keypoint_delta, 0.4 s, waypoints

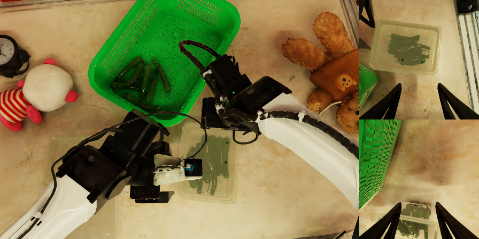R 97 693 201, -10 98 16, 99 11 -4, 69. L -26 647 61, 49 87 0, 1 -1 -100, 72. Camera 749, 0 96 28, 100 0 0

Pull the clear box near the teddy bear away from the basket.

R496497477492499490501499508 L500500500500500496500500505
